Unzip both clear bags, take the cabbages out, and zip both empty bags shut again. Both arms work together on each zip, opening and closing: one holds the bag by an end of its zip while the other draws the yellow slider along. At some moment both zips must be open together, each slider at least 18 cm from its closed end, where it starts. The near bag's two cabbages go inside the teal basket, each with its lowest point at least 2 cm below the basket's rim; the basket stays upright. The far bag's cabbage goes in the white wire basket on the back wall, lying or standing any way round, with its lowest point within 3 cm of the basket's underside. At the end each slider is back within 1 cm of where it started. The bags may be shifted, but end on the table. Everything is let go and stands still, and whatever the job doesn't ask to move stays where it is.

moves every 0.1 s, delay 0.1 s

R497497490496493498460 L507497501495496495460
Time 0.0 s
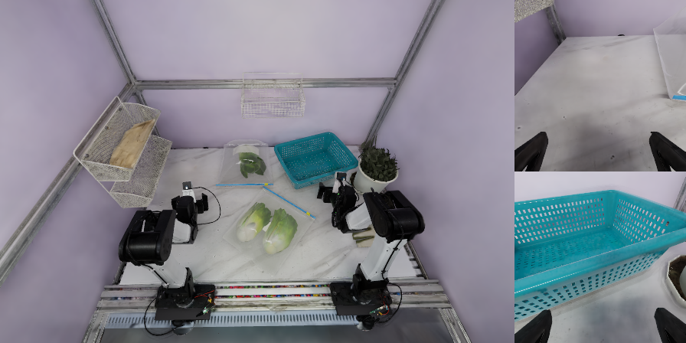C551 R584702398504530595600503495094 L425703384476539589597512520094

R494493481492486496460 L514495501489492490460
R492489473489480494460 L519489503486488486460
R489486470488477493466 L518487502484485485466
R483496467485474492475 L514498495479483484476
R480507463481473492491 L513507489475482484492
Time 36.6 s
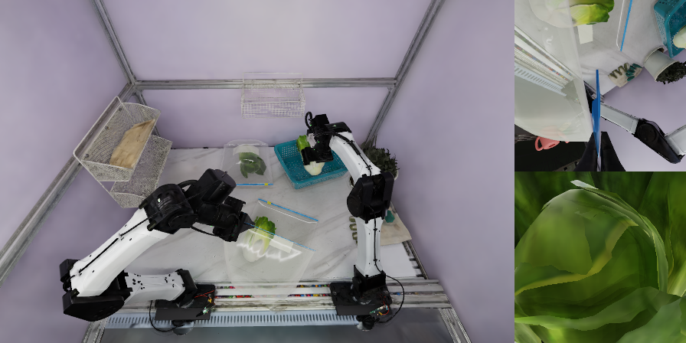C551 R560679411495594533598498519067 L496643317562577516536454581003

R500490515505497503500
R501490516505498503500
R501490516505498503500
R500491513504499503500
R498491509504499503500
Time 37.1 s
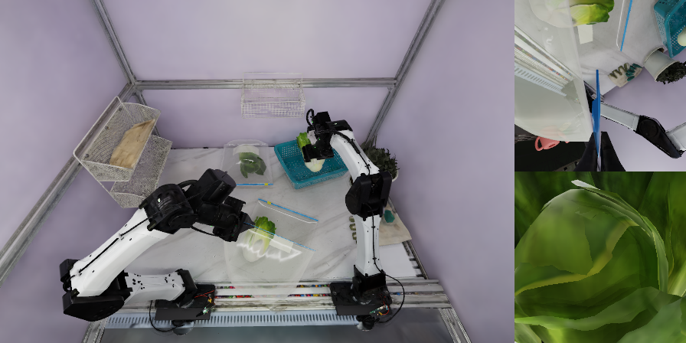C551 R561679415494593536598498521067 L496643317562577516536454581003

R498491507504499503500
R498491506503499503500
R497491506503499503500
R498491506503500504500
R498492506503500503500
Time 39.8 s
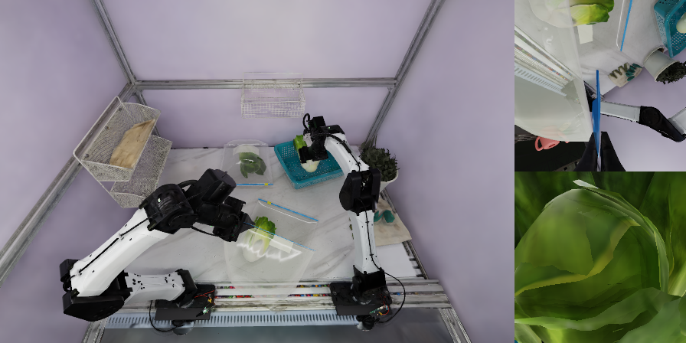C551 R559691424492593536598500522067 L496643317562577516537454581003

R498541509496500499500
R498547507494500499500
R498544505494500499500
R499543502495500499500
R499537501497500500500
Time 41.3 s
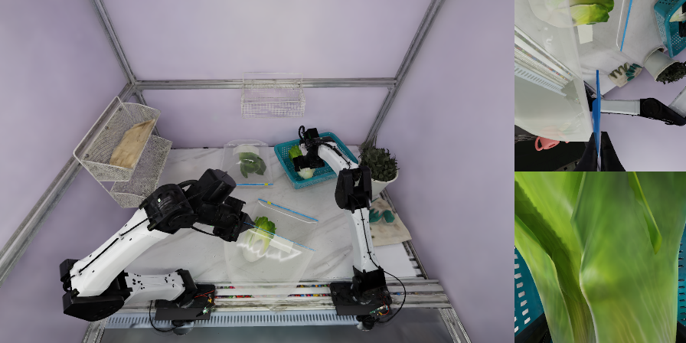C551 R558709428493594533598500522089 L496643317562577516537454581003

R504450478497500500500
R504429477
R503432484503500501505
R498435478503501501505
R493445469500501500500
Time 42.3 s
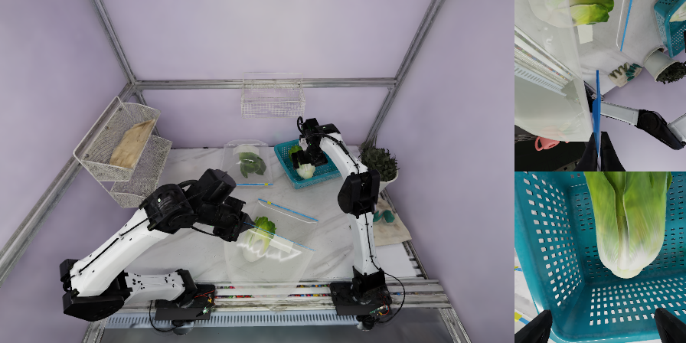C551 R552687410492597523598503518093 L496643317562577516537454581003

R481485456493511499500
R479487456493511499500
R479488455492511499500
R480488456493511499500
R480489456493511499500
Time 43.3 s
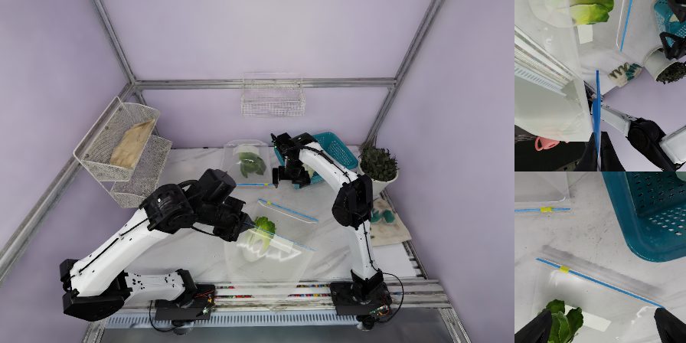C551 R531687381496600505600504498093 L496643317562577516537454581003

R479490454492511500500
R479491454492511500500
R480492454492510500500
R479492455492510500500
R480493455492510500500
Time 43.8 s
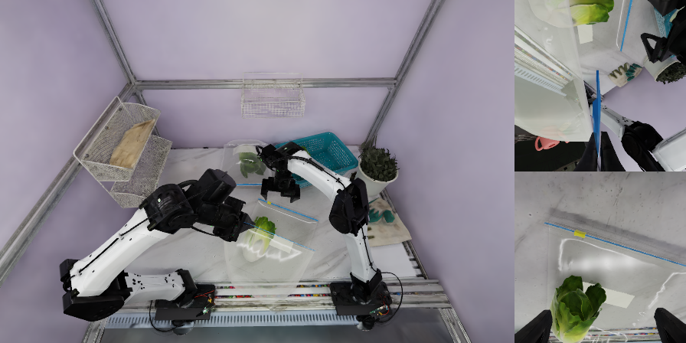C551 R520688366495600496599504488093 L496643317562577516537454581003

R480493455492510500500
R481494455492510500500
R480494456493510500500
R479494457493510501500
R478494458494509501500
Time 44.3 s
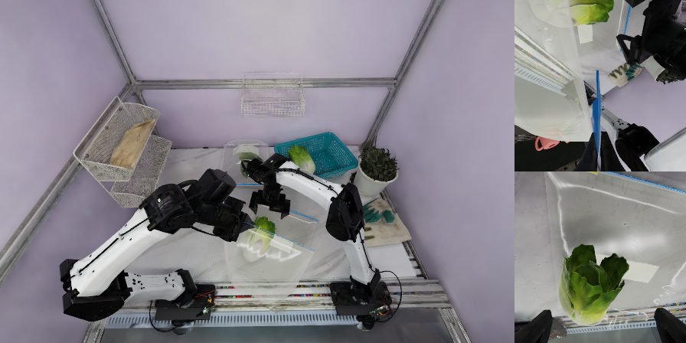C551 R509691350495599486598502479093 L496643317562577516537454581003

R477494459494509501500
R479494462494509501500
R486494471495508500500
R490495476496507500500
R493497479496506499500
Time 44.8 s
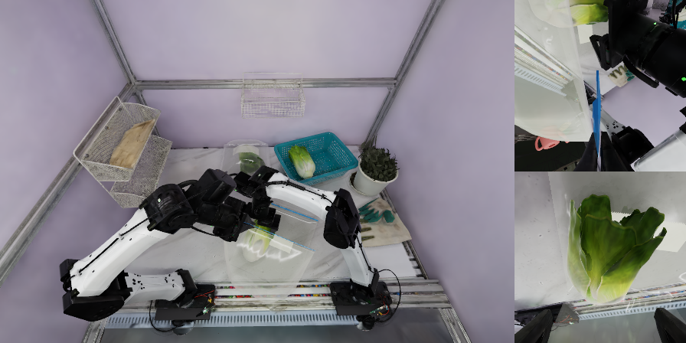C551 R500692337492598480596502471093 L496643317562577516537454581003

R493498479496505499500
R494497480496504499500
R495498482497504498500
R497498485497503498500
R499499486497503498500
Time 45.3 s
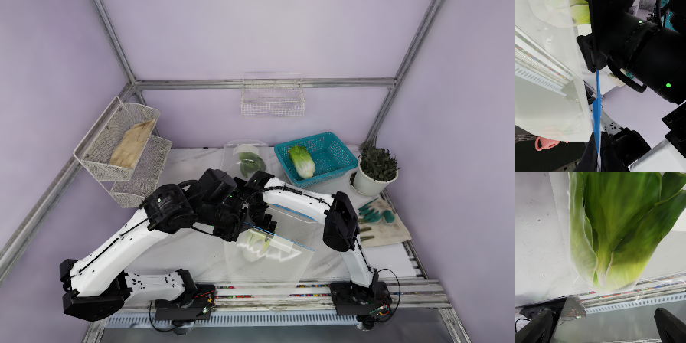C551 R495692331489597478594503467093 L496643317562577516537454581003

R499499487497502498500
R499500487497502498500
R499500487497502497500
R501500489498501497500
R503500492498501497500
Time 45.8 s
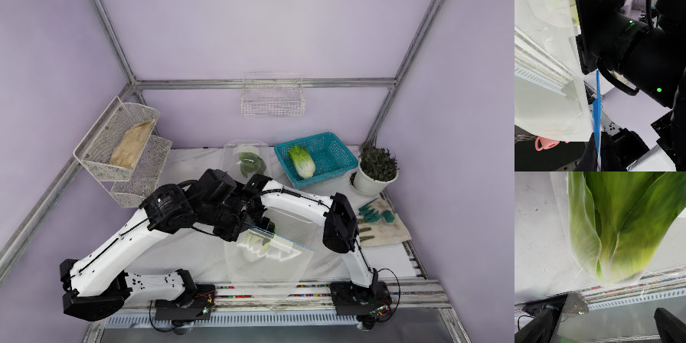C551 R493692328488596476593503465093 L496643317562577516537454581003

R503500494498501497500
R504501495498501497500
R504501495499500497500
R504501495499500497500
R504501496499500497500
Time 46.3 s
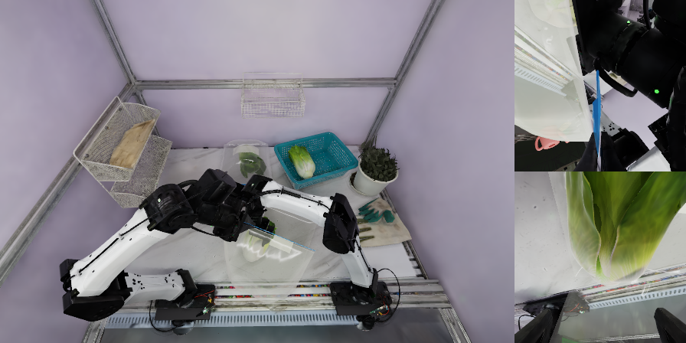C551 R493692327488596476593502464093 L496643317562577516537454581003

R504501496499500497500
R504501498
R503501499
hold
hold
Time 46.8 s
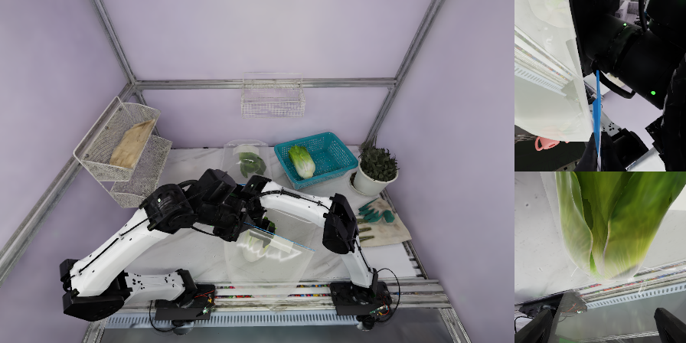C551 R494692326490596475593500464093 L496643317562577516537454581003

hold
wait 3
R501514502501501500500
R503527504502502500500
R504530505
R501525508504503502500
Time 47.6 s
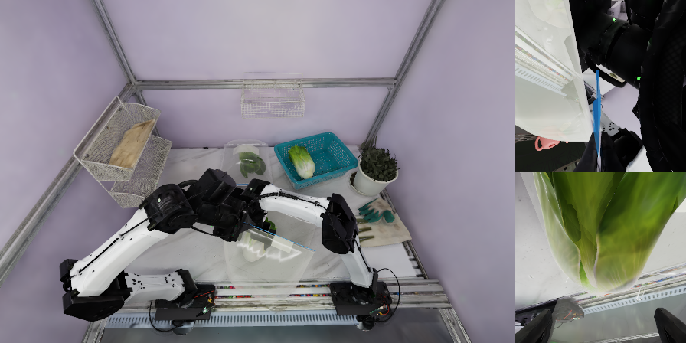C551 R496698325494596473593496463093 L496643317562577516537454581003

R496519512506503504500
R497517512506503504500
R497510511505503504500
R497508511505503503500
R498506510505503503500
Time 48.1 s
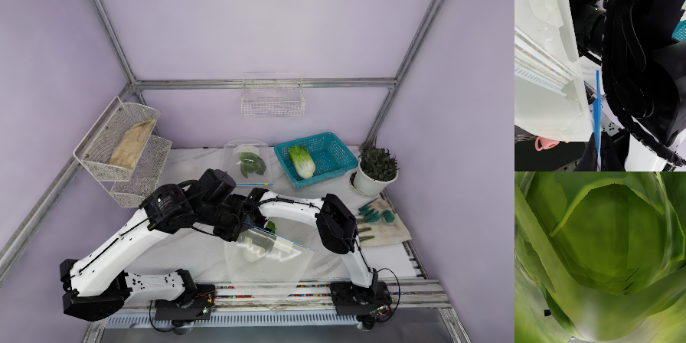C551 R496707325494596474592496461093 L496643317562577516537454581003

R499507509505503502500
R501508508504503502500
R500505508504503502500
R499505508505504502500
R499505508505504501500
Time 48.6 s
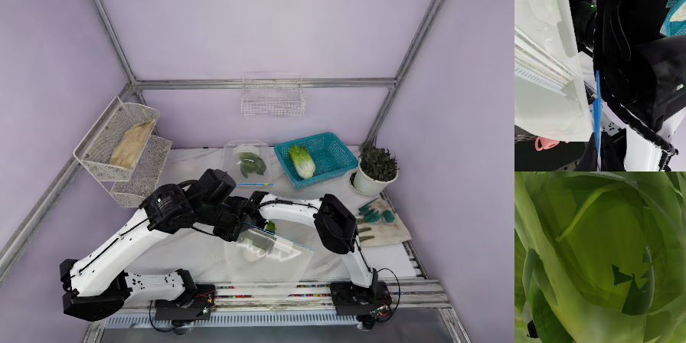C551 R497711326493597476591497459093 L496643317562577516537454581003

R499503507505504501500
R499500506504503502500
R500499505504502502500
R500498505503501502495
R499496505503500502495
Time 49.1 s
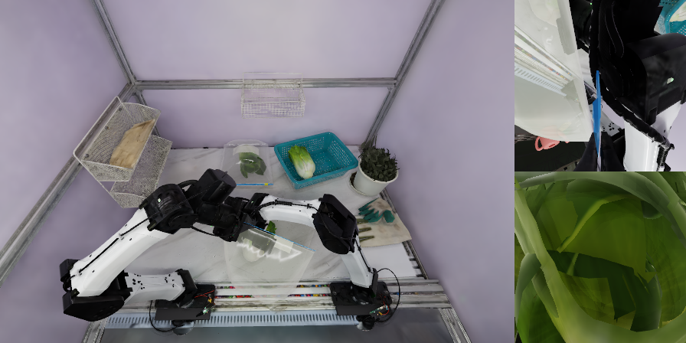C551 R497713327493597479590497456093 L496643317562577516537454581003

R499495504503500502494
R499495504503500502494
R500495503502500501494
R500494502501500501494
R500495501501500501494
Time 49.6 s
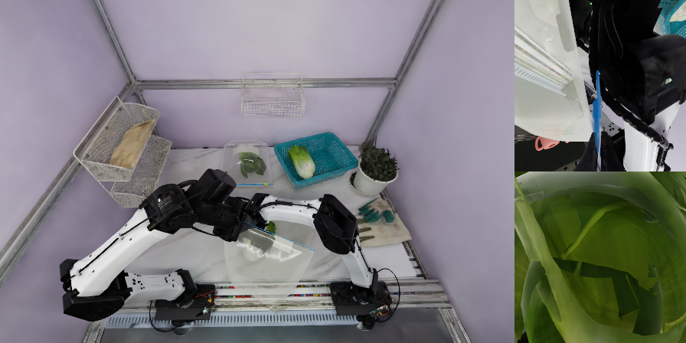C551 R496713328492598481590499456082 L496643317562577516537454581003

R500496501500500501494
R500498501500500500494
R500500500500500500494
R501501500500500500494
R501501500500500500494
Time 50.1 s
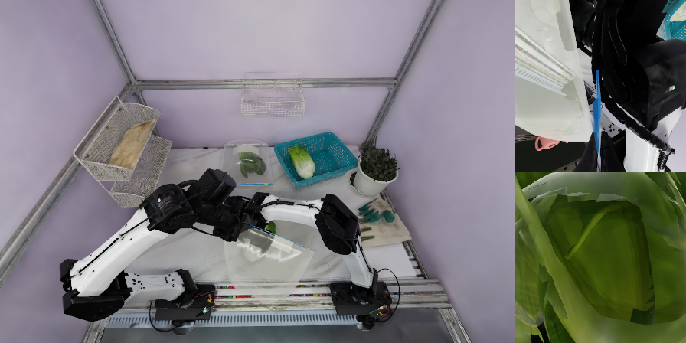C551 R496712328491598481590500456073 L496643317562577516537454581003

R501501500500500500494
R501501500500500500494
R500501500500500500494
R500500500500500500494
R500500500500500500495
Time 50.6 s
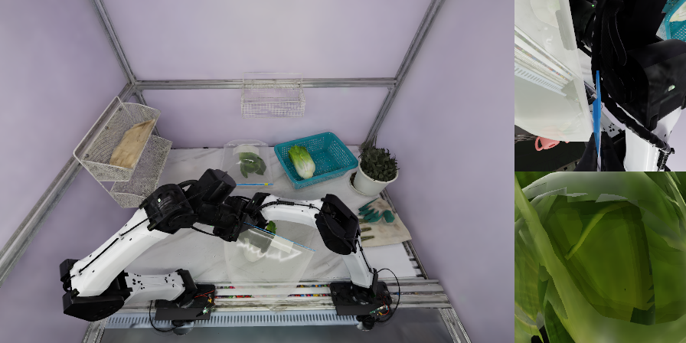C551 R496712328491598481590500456068 L496643317562577516537454581003

R500500500499500500495
R500500500500500500507
hold
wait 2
R504484507
R507468515
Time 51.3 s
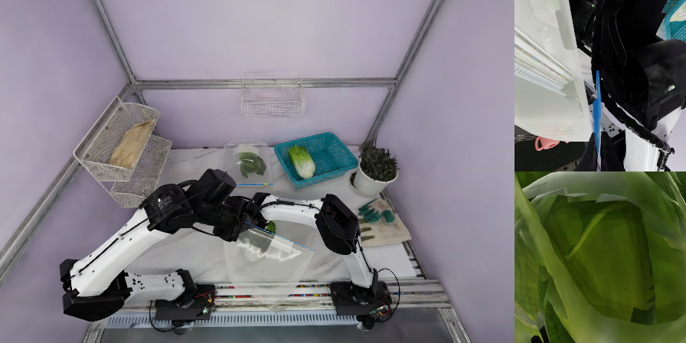C551 R496712328491598481590500456067 L496643317562577516537454581003

R511454522
R513446527
R521455527502497499500
R528466525504494497500
R530477522504493495500
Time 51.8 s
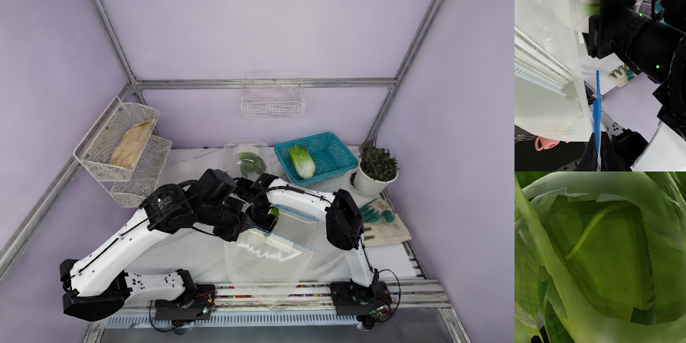C551 R500697338489598484589503454067 L496643317562577516537454581003

R532482525506492496500
R531483529508491497500
R532482532509491498500
R523486524507493498500
R523488524507492498500
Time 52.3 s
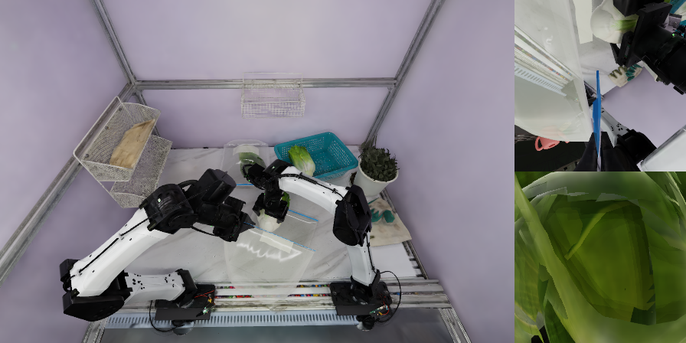C551 R512692349494599490591502460067 L496643317562577516537454581003

R524488526508492498500
R527485531509491499500
R522486525508493499500
R523486526508493499500
R524487528509492498500
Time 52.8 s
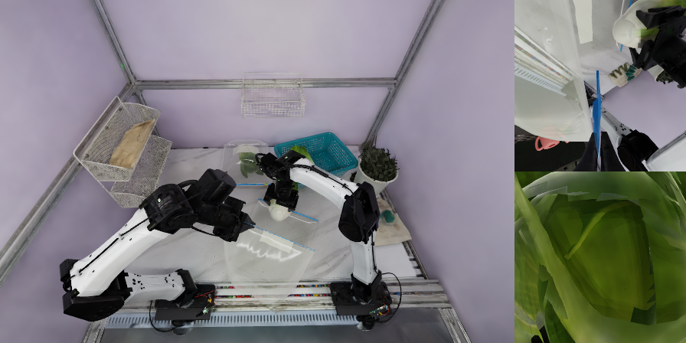C551 R522689359496600497594503465067 L496643317562577516537454581003

R527485532510491498500
R521486527508493499500
R521486529509493499500
R521485531510492499500
R524484536511491499500
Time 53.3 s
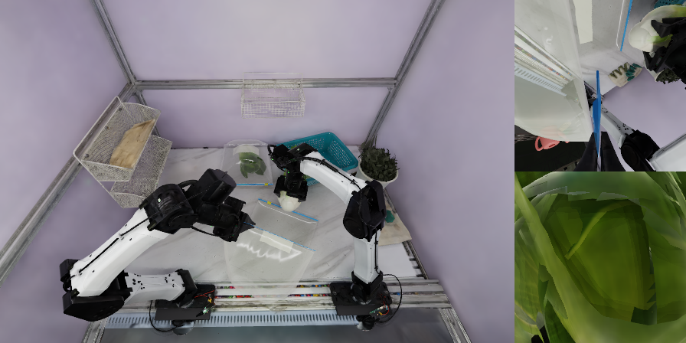C551 R532686368499600503596502471067 L496643317562577516537454581003

R518484530510493500500
R519484532511493500500
R520484534511492500500
R523483539512491500500
R517485533511493500500
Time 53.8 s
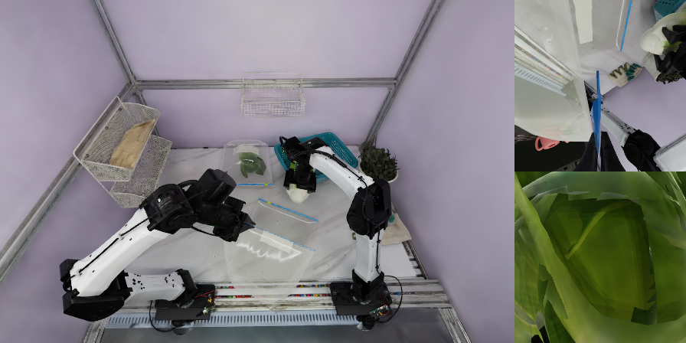C551 R542684377501600510597502478067 L496643317562577516537454581003

R518487534511493500500
R519489536511492500500
R523487541512492500500
R518489536510494500500
R518491537510494499500
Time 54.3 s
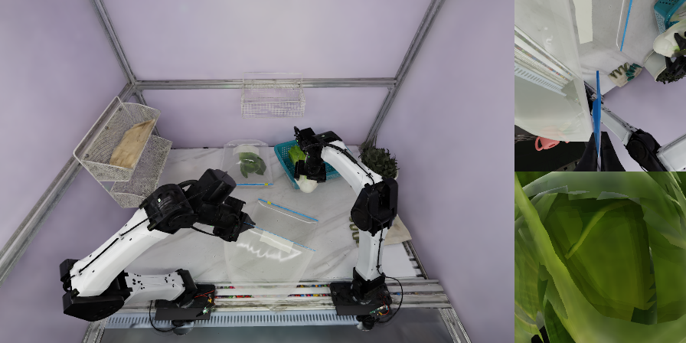C551 R552681388500598518598503483067 L496643317562577516537454581003

R519494538510493499500
R522498543510492499500
R517501537508494499500
R518502539508493499500
R517501540508492499500
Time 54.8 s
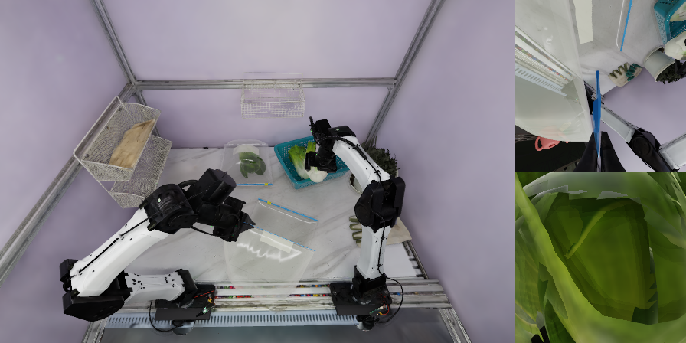C551 R563678398501596527599503487067 L496643317562577516537454581003

R521499546509492499500
R516501539508494500500
R517501538508493500500
R516501539508492500500
R517499544509492500500
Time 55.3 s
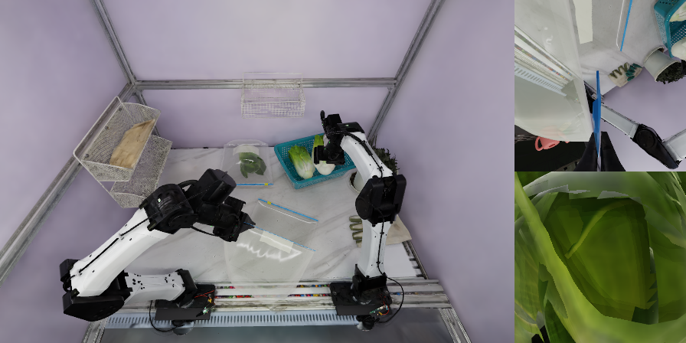C551 R572677408502594533600500492067 L496643317562577516537454581003

R514500539509493501500
R513502534507494501500
R510502530507493501500
R507501531507494501500
R506502528506494501500
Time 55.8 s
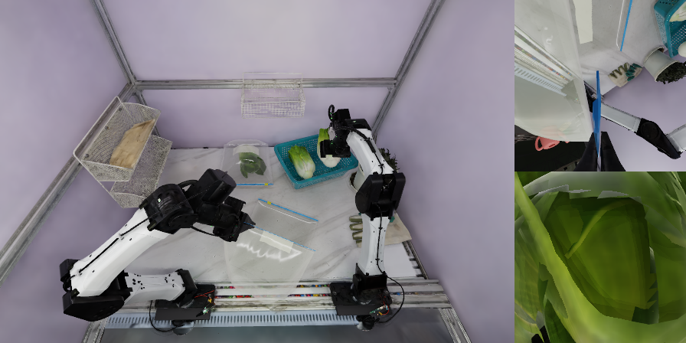C551 R580676417502592539600499497067 L496643317562577516537454581003

R505502527506495501500
R503503523505496502500
R502503521505496502500
R502503521505496502500
R502502522505496502500
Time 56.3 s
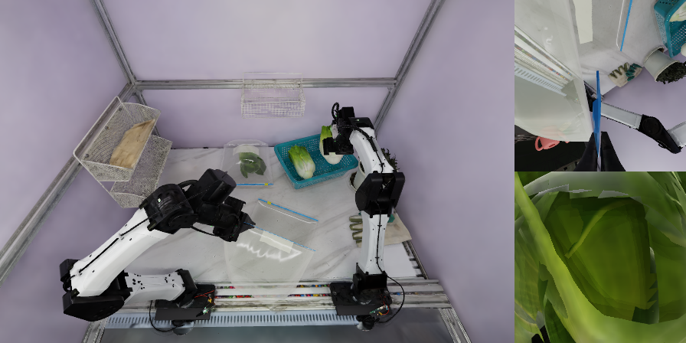C551 R584675421501591541600499500067 L496643317562577516537454581003

R502502523505497502500
R500503520504497502500
R498505515503497502500
R497506512502498502500
R496506511502498502500
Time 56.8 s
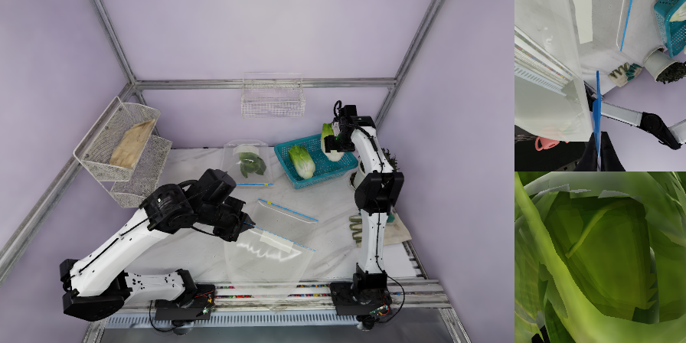C551 R585675424500590544600499502067 L496643317562577516537454581003

R496506511502498502500
R497506511502498502500
R497505511502498501500
R498502509
R499498507
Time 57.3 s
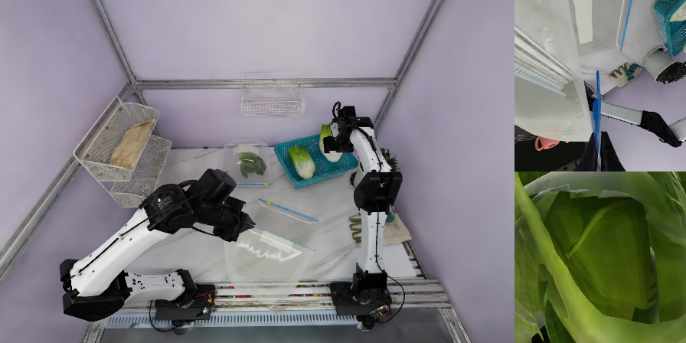C551 R584677426499590543600500503067 L496643317562577516537454581003

R500496504
R500497502
hold
hold
R500501498
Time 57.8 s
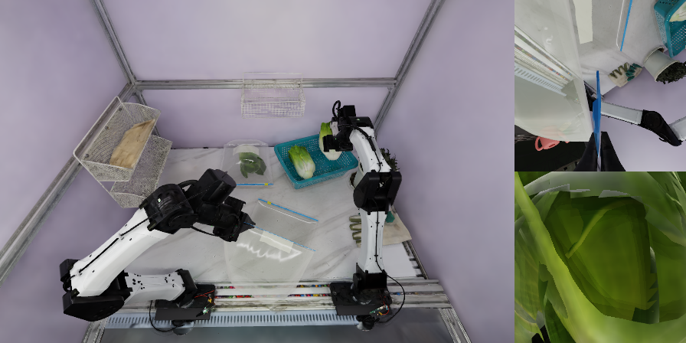C551 R584676428498589546600500504067 L496643317562577516537454581003

R501501498
R500501498
R500501498
R500501498
R500501498
R500501498
R500501498
R500514507 L504502509499500501498
R500526515500501500500 L508504518498500501498
R500526516 L507502516
R500531518 L512506523497502501498
R500529518502500500500 L514508527496502502498
R500528520 L515511532493502502498
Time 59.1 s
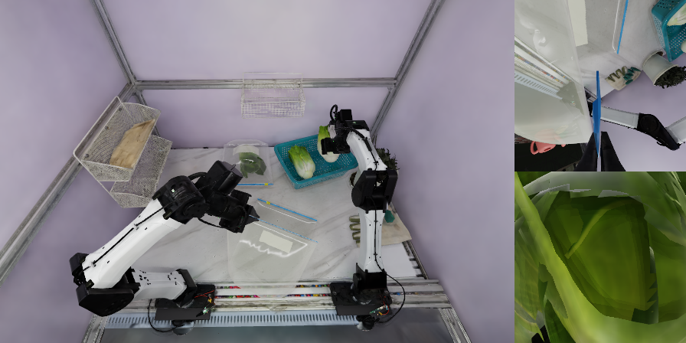C551 R584684431498589545600500504067 L499645324560578515536456582003

R500520516 L512506521496503501498
R500521515502501500500 L513506520497505499498
R500524512500501500500 L514506522498505499498
R500531511498501500500 L518510529497505500498
R500526509 L515507522498505499498
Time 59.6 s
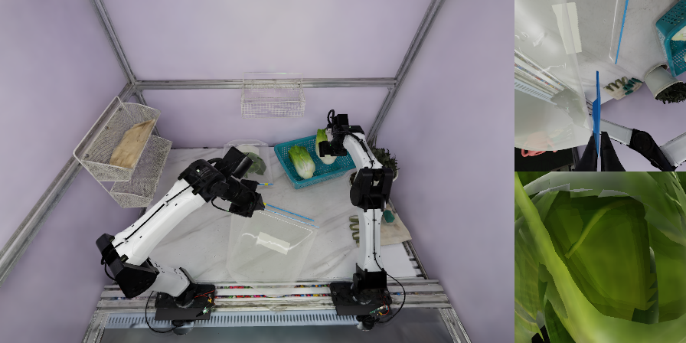C551 R584692435498589545600500504067 L504651336556582509536466587003

R500527508498500500500 L515509521498505498498
R500524508499500500500 L515510522498505498498
R500525510499500500500 L518514528497505499498
R500522508 L516510521499505498498
R500521505 L513513519499503497498
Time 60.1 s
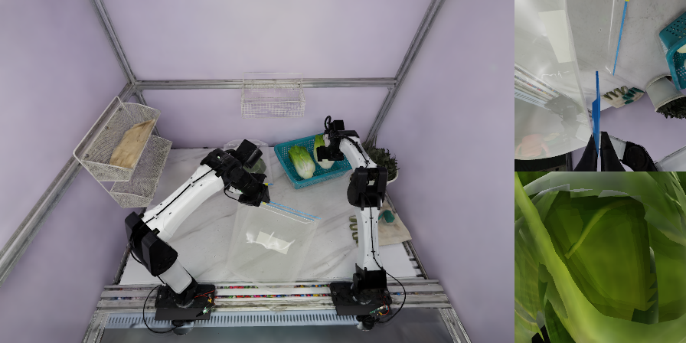C551 R584702436499591541600500504067 L508660347552585503537474589003

R500514505 L510515520498501497498
R500511506 L510522526497499498498
R500510505 L507532527495496498498
R500507505 L502533525495494498498
R500505505 L498533522496492498498
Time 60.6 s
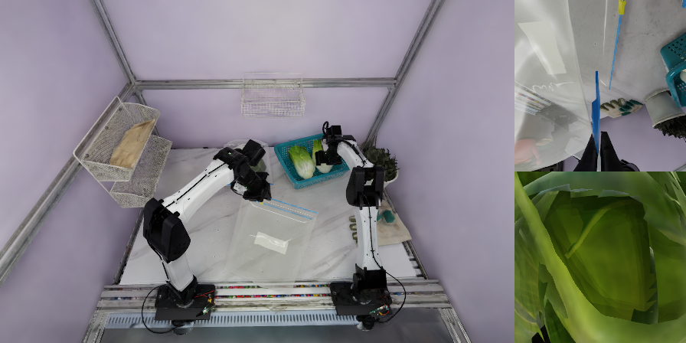C551 R584709436499592539600500504067 L509671356550587501534480592003

R500504504 L501521514497495497498
R500502503502501501522 L499523512497493497498
R500503502501501501522 L495525512497492496498
R500502501500500500514 L491532512496489497498
R500498502 L496521508497492496498
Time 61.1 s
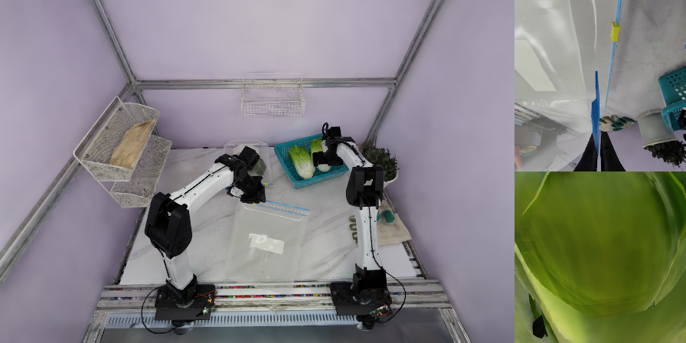C551 R584711437499592540600500504088 L504684362548588501523486596003

R500498502 L496520506497493496498
R500498502 L496523506497493495498
R500498502 L490531505496491496498
R500498502 L494523503497494496498
R500498501 L497523502497495496498
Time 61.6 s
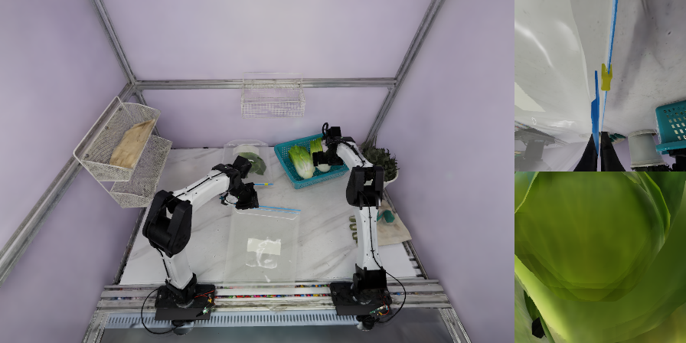C551 R584711437499591540600500504089 L497697363546589502510493599003

L500526504498496495498
L496535504496495495498
L499527502496497495498
R500488494 L504520502497499495498
R500474488 L508513504499500494498
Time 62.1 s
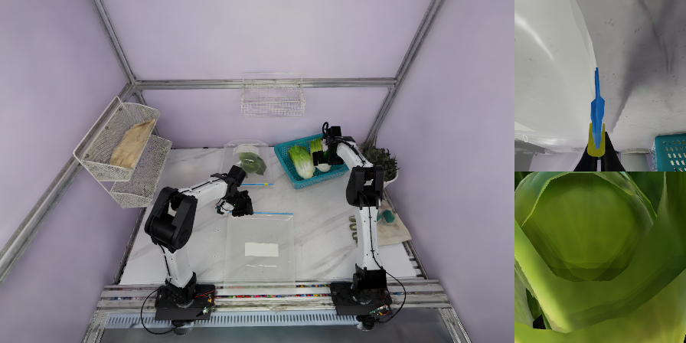C551 R584710437499591541600500504089 L492709363545589500502499600003

R500461482 L508515505500501494498
R500447479 L507514504500501495498
R500439477 L508511503500501495498
R500442475 L508507503500502495498
R495450471501499500495 L506505503500501496498
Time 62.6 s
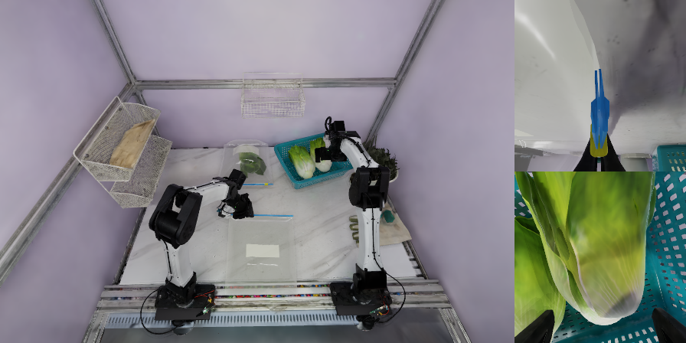C551 R584698433499591541600500504089 L493715363547588498502501600003

R490456467500497500495 L505504502500501497498
R490468471500497500494 L504502502
R484477472502490499494 L503502502500501498519
R477485471504483499494 L503502502500501498519
R468491469506477498494 L503501502501501498514
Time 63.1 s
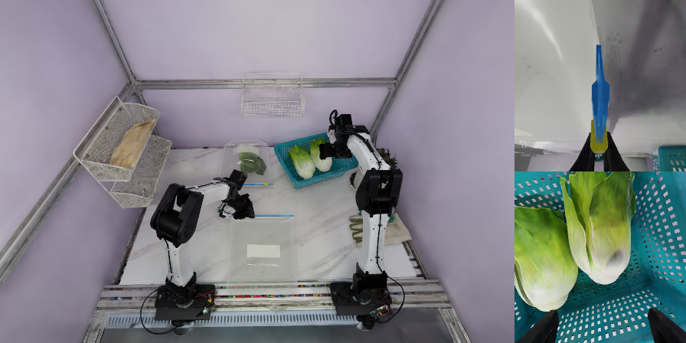C551 R583686423497591542600499507080 L494716363548588497502502600014

R463487473511474499494 L503499503
R460485477514473499494 L503485503
R460485479515472499494 L503471502
R460487480516472499494 L497462507
R460489478515472499494 L493454513503500499500
